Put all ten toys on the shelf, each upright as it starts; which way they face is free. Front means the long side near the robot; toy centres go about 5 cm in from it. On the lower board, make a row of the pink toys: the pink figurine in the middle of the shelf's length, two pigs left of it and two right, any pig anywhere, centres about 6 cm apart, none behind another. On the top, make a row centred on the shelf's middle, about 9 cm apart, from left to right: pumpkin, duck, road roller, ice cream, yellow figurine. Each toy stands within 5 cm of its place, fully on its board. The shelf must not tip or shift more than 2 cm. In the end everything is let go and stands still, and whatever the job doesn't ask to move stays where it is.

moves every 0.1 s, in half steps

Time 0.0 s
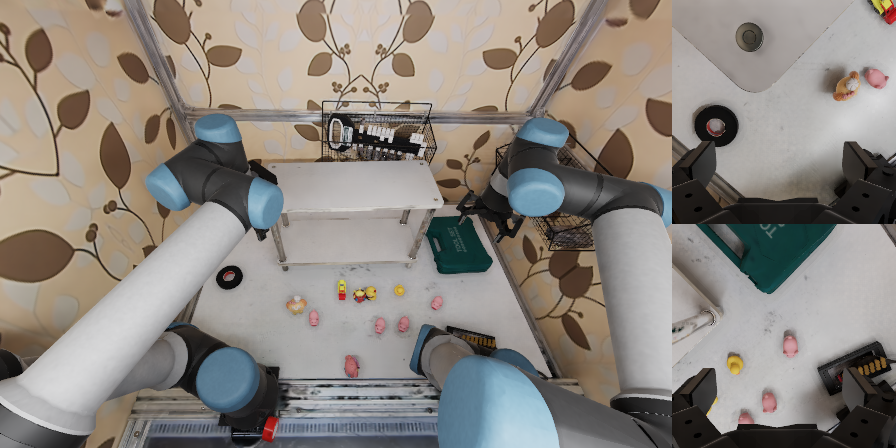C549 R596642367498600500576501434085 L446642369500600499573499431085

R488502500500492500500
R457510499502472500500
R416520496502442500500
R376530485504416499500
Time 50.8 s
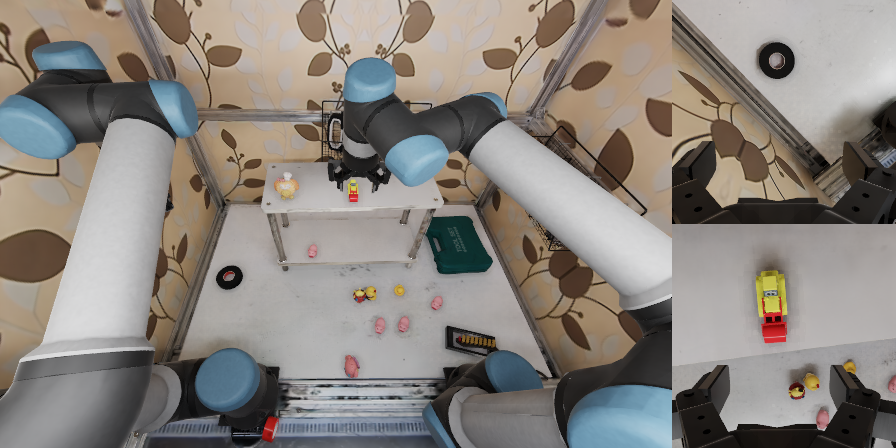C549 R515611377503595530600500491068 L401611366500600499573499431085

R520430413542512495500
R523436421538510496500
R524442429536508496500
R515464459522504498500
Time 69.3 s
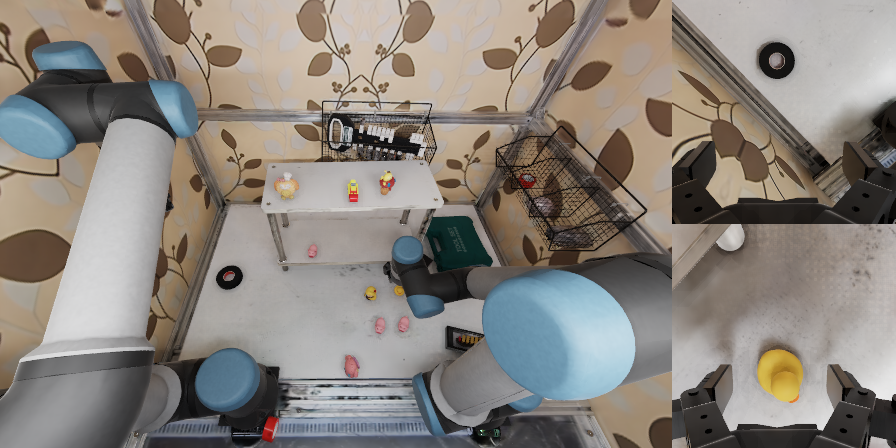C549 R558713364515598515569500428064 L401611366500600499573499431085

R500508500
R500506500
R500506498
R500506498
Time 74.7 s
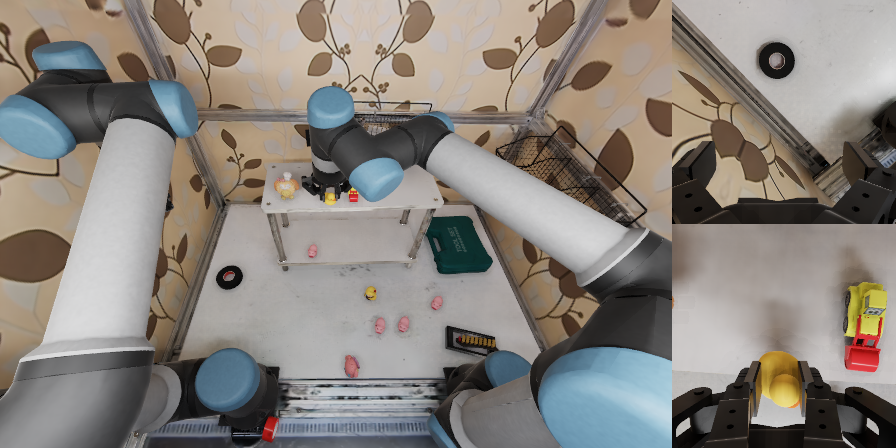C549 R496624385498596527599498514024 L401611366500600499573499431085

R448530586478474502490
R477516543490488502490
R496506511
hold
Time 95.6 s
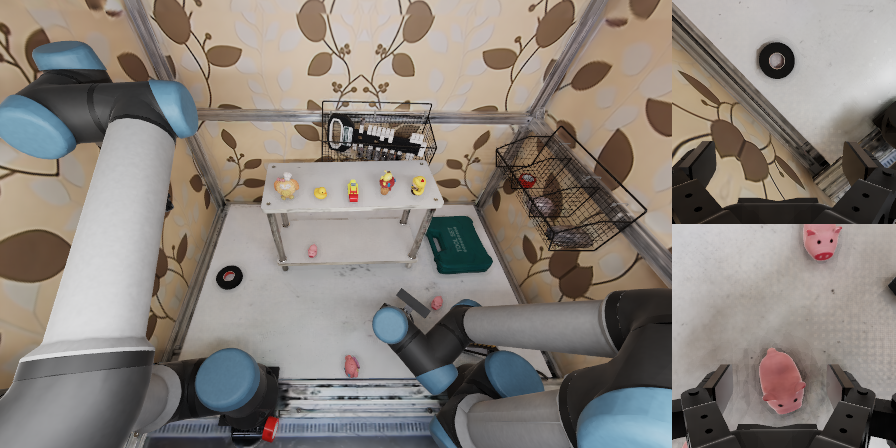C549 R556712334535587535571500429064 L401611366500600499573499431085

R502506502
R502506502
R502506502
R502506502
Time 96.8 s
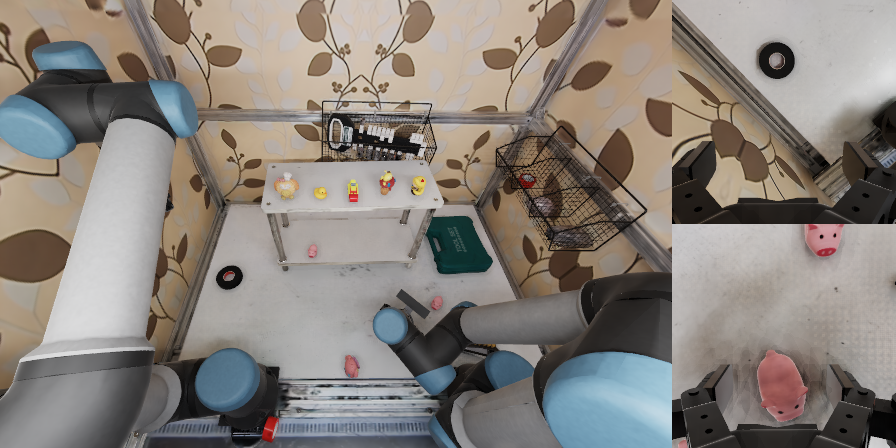C549 R557714335535587535571500429064 L401611366500600499573499431085

R500504500
hold
hold
hold
hold
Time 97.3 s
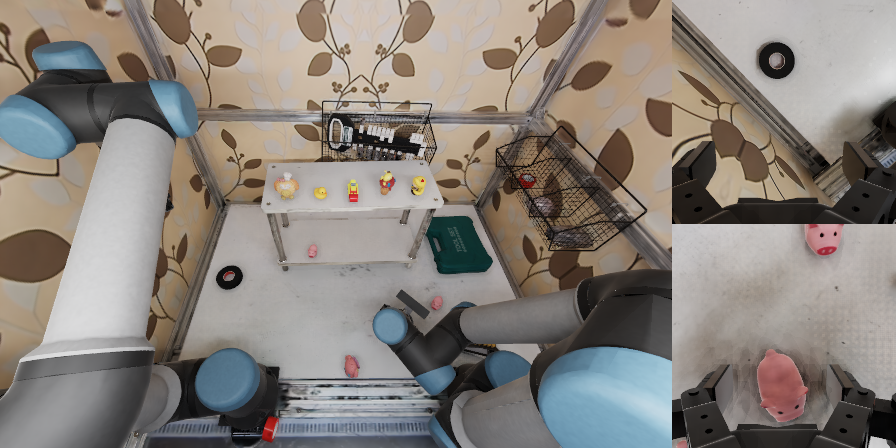C549 R557715335535587535571500429064 L401611366500600499573499431085

R500500500500500500460
R500500500500500500460
R500500500500500500460
R500500500500500500460
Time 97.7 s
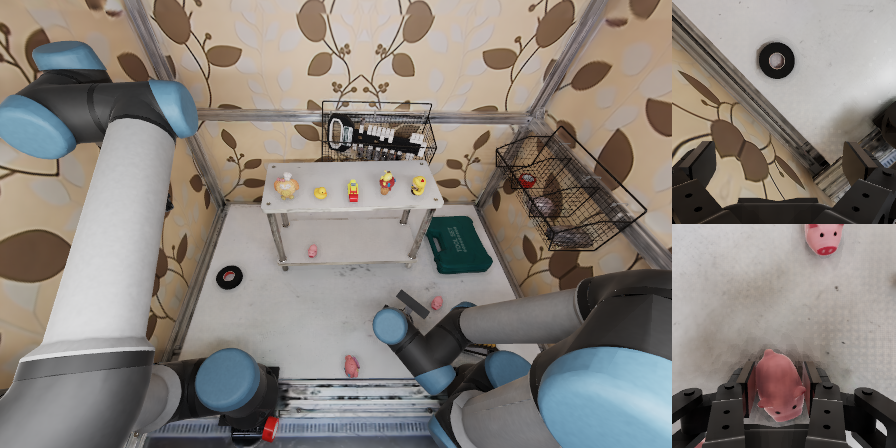C549 R557715335535587535571500429029 L401611366500600499573499431085

R500500500500500500468
R500500500500500500475
R500498500500500500475
R500498500500500500475
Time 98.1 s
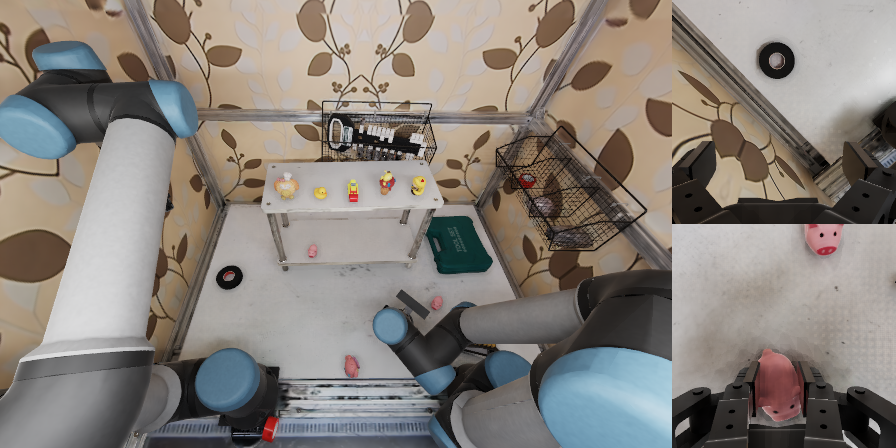C549 R557715335535587535571500429025 L401611366500600499573499431085

R501488504
R499478506
R489456530500492500490
R479444552500484500490
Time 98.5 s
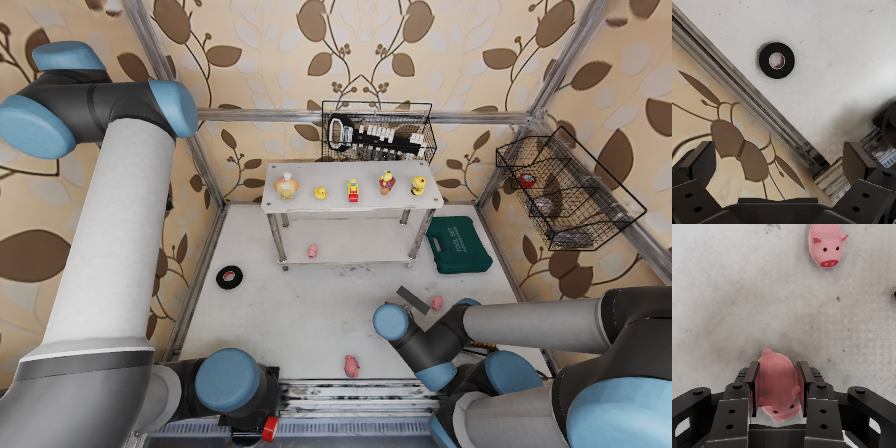C549 R556710338535587536573499431025 L401611366500600499573499431085

R467430579500476500490
R460426588500474502490
R454422595500472502490
R452424596500472502490
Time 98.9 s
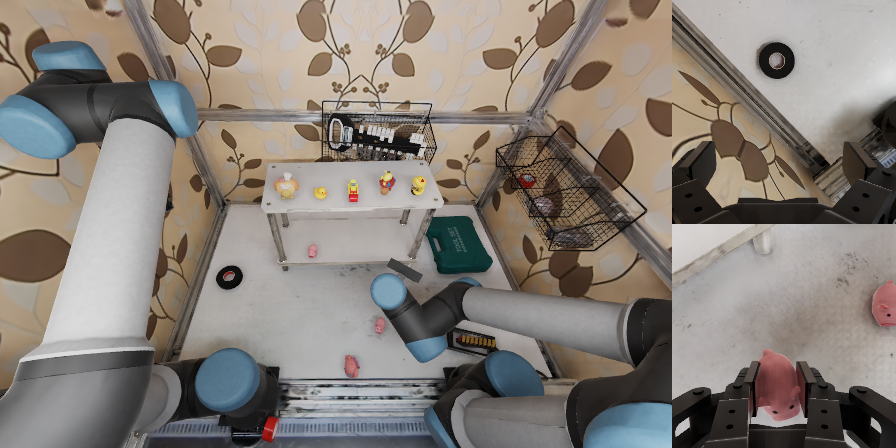C549 R549697354528587541583500444025 L401611366500600499573499431085

R454432587500476500490
R457438578500478500490
R474464547500486500490
R489484520500494500490
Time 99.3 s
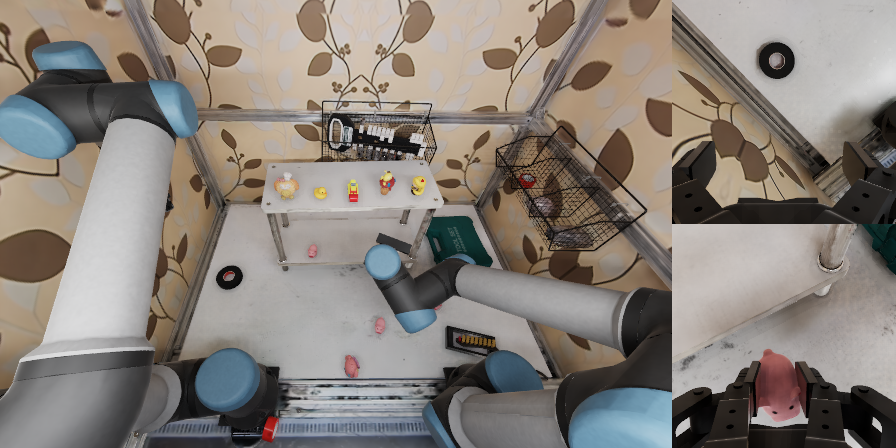C549 R542687366522587544589500455024 L401611366500600499573499431085

hold
hold
hold
hold
R491502520500498500490
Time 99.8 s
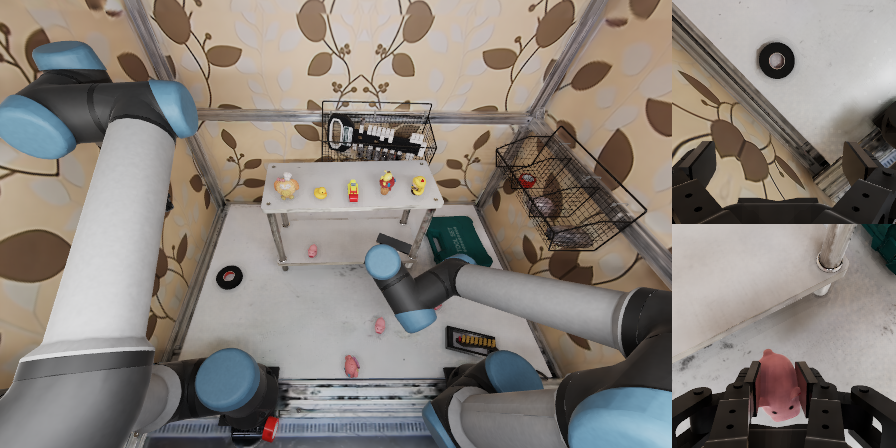C549 R542687366523587544589500455024 L401611366500600499573499431085

R470510564500492500490
R447526619500486500490
R437546651502484500490
R442556646502484500490
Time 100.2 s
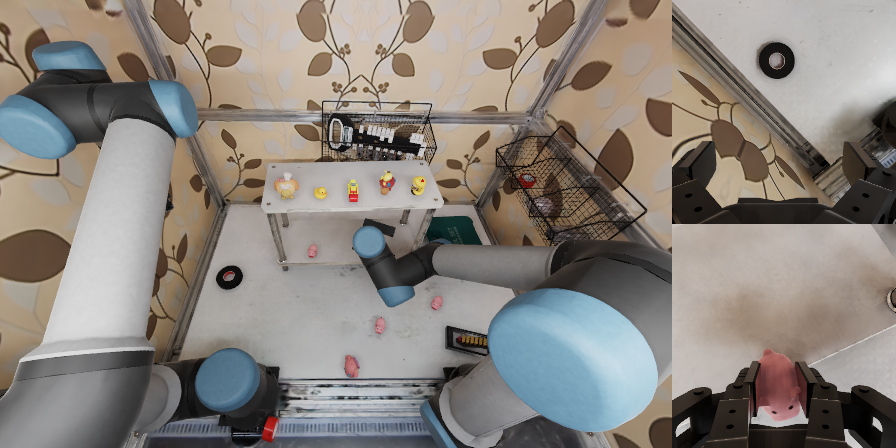C549 R533693387519587546592500462024 L401611366500600499573499431085

R461548604502488500490
R482524550500494500490
R496506513
hold
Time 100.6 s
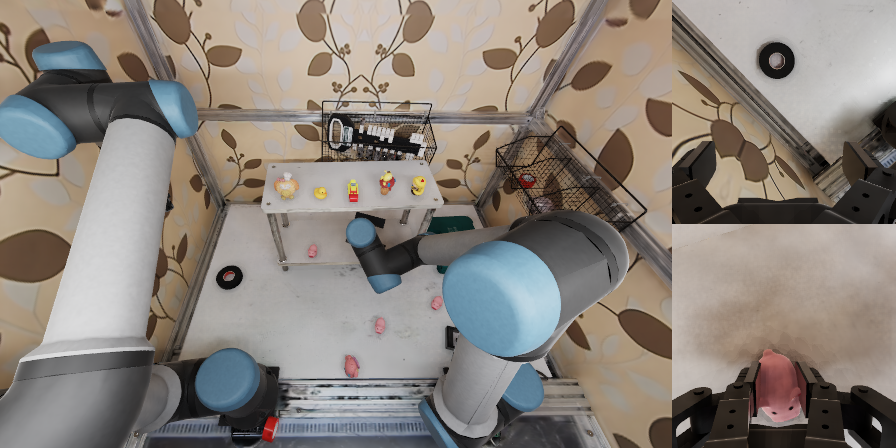C549 R530698396518587547594500466024 L401611366500600499573499431085

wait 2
R500500502
R500502502
R500504500
R500504500
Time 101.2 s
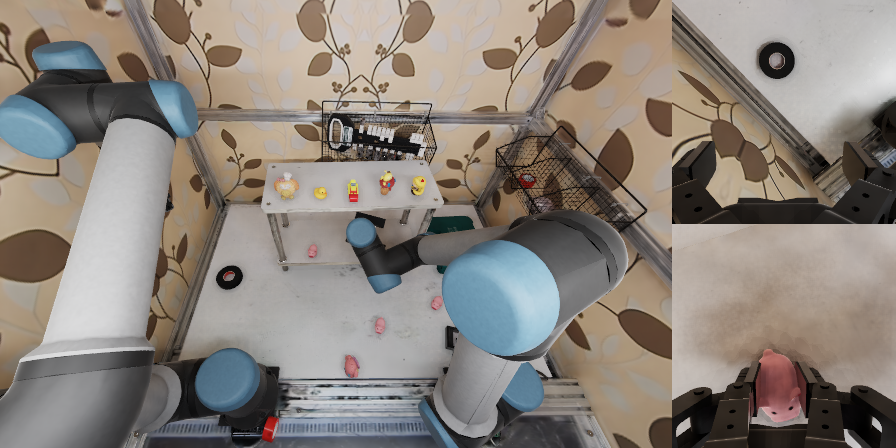C549 R530698396517586547594500465024 L401611366500600499573499431085

R500506500
R500508498
R500508498
R500506498
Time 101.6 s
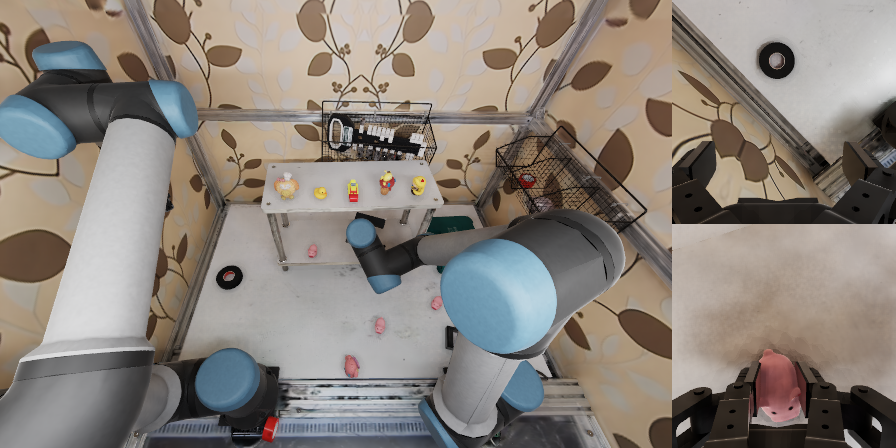C549 R530698396517586547594500465024 L401611366500600499573499431085

R500508498
R500508498
R500508498
R500508498
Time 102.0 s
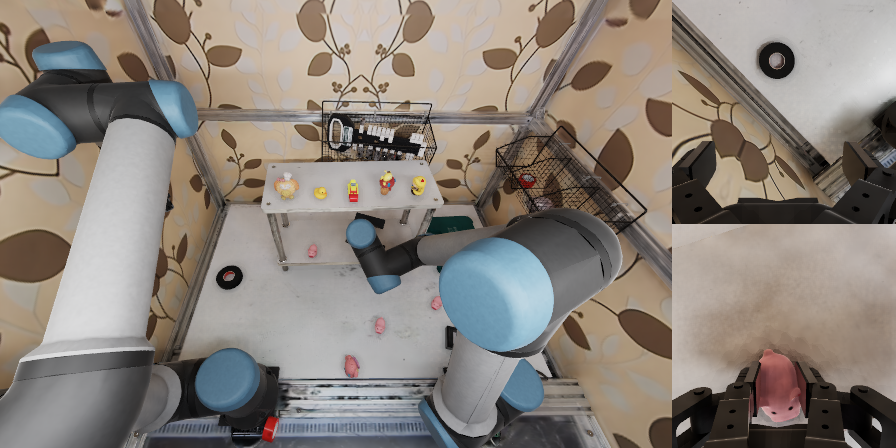C549 R530699397517586547594500465024 L401611366500600499573499431085

R500508498
R501508496
R500500500
hold
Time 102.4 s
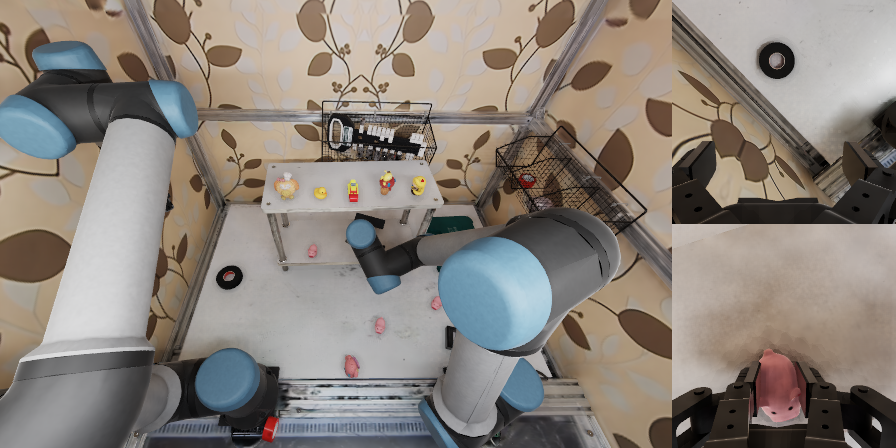C549 R530699397517586547594500465024 L401611366500600499573499431085

hold
R502504498
R502504498
R500502498500500500536
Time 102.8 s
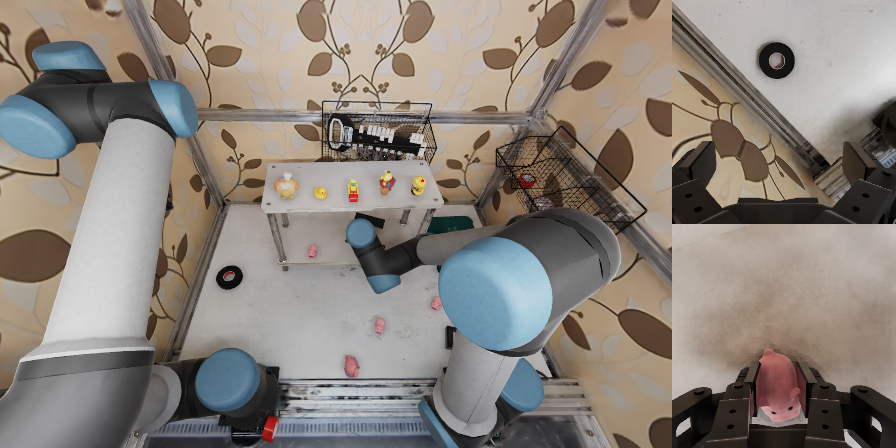C549 R530699397517586547594500465024 L401611366500600499573499431085

R500502498500500500536
R499498494500500500536
R499494492500500500527
R498480478504500499515
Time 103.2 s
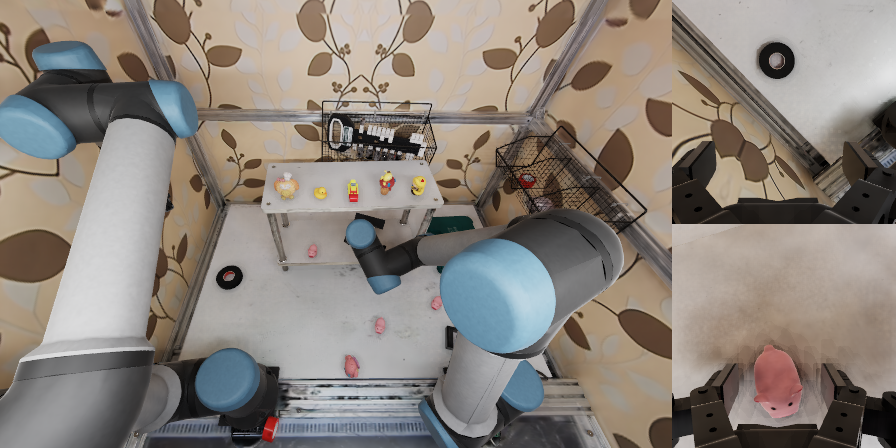C549 R530698396517586547594500465058 L401611366500600499573499431085

R500470465508498497500
R505456446515498493500
R510448437523496492500
R511446435525496492500
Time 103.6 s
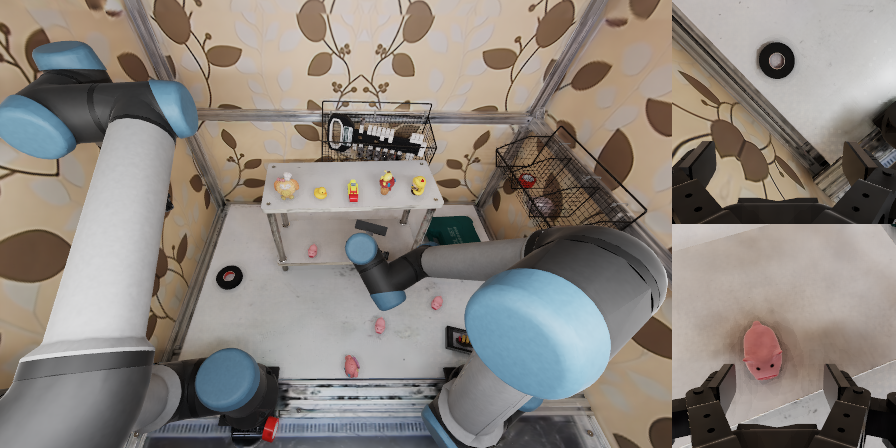C549 R531691386520581556594500467060 L401611366500600499573499431085

R510450439523496494500
R504470465513498496500
R502486486506500499500
R498496500
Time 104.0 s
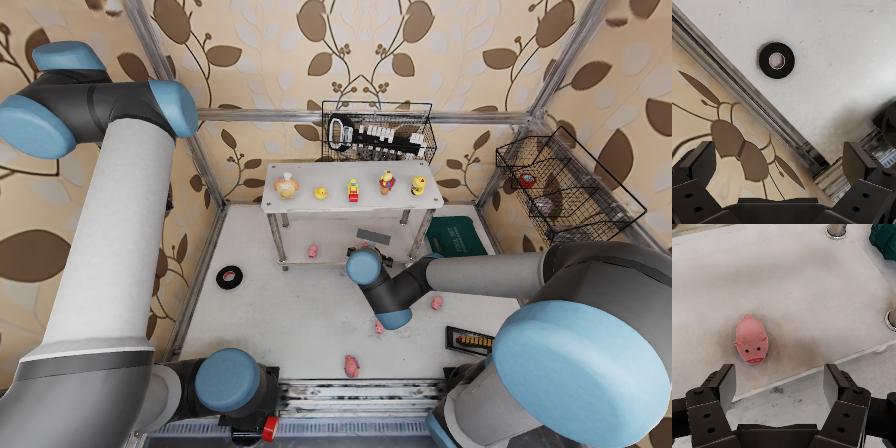C549 R532687380521576562595500468060 L401611366500600499573499431085

R498496500
R498496500
R498496502
R500496502
hold
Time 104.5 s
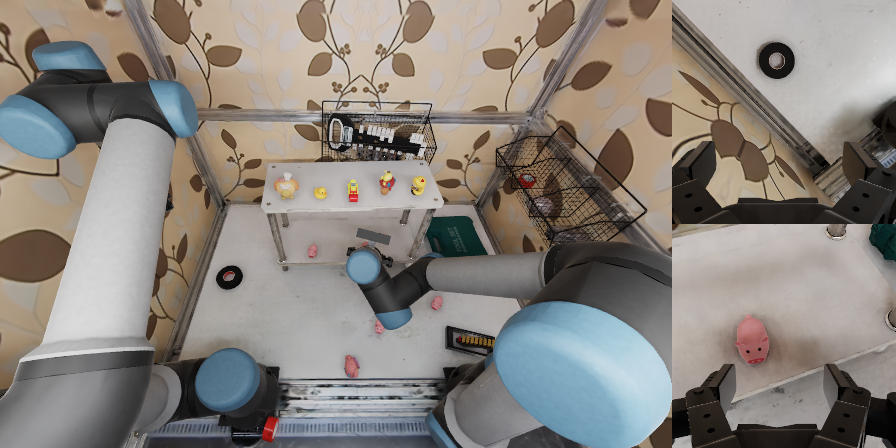C549 R532686380521576562595500468060 L401611366500600499573499431085

hold
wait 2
R497514470498500502500
R493550400489498506500
R500590313479498510500
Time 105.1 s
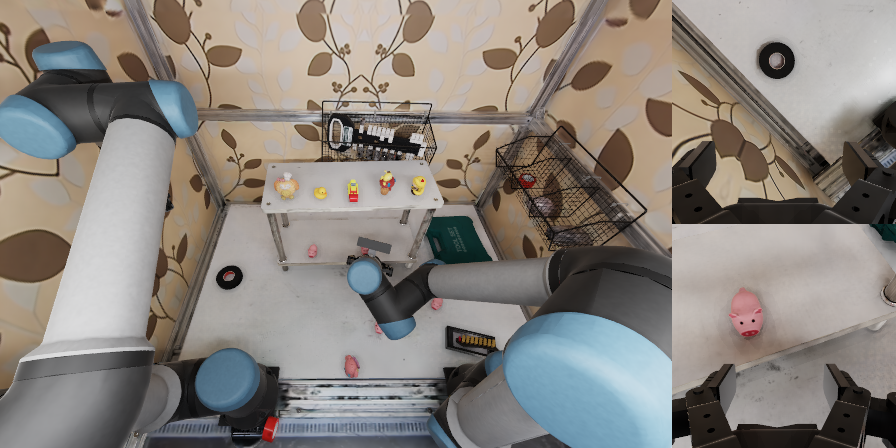C549 R531691369519578559595501468060 L401611366500600499573499431085

R520612263473500509500
R541604270475502506500
R541572337482502503500
R523534423492500501500
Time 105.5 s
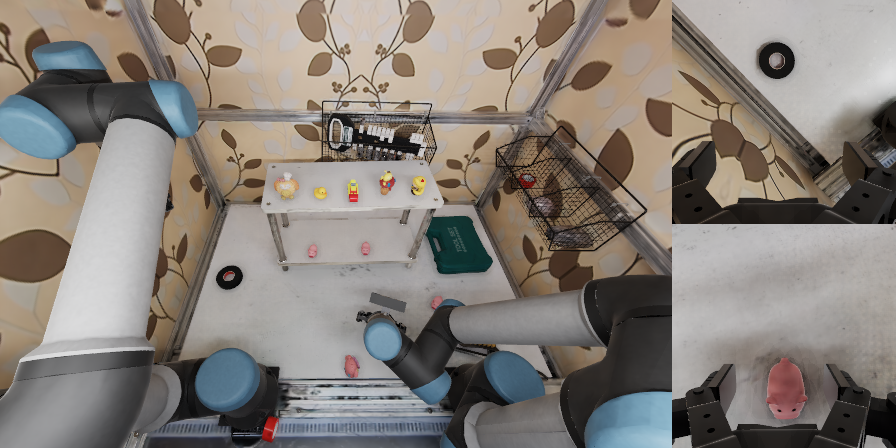C549 R537708334516586548595500468060 L401611366500600499573499431085

R507510481
hold
R502502498
R502502498
R502502498
hold
R500506500
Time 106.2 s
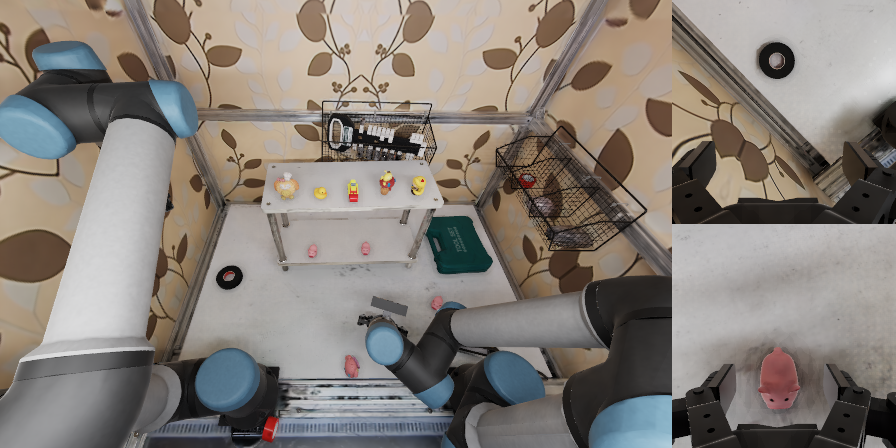C549 R537708332516586548595500468060 L401611366500600499573499431085

R500512502
R498514502
R500512502
R500510502
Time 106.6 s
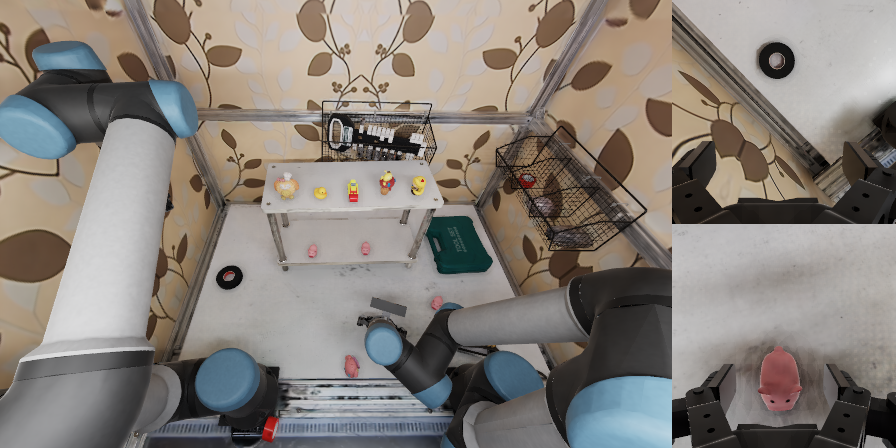C549 R537710333516586548595500468060 L401611366500600499573499431085

R501510504
R499508504
R500508502
R500508502
